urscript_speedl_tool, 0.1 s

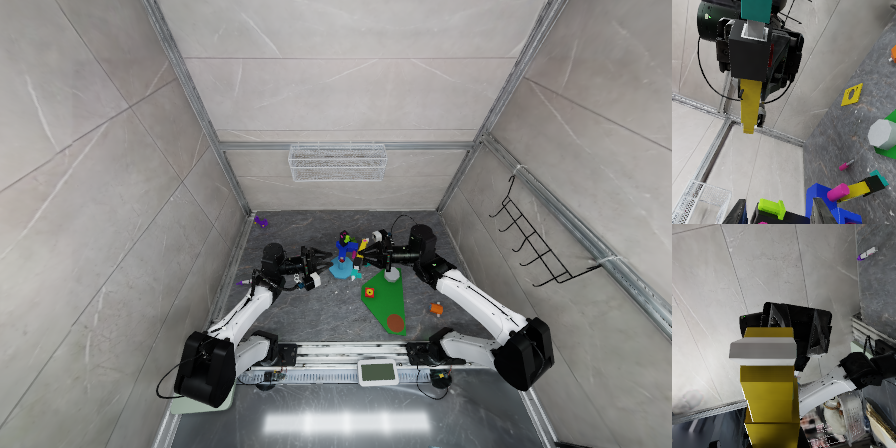R 89 576 356, -99 11 5, 10 97 -22, 17. L -23 615 360, 99 1 17, 6 92 -38, 35. Camera 910, 0 76 65, 100 0 0

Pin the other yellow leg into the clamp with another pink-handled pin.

speedl(in_tool([0.000, 0.000, 0.000, 0.00, 0.00, 0.00]), a=5) # right
rq_move(255) # right
speedl(in_tool([-0.122, 0.040, -0.055, -0.15, -0.42, -0.33]), a=5) # left
rq_move(164) # left
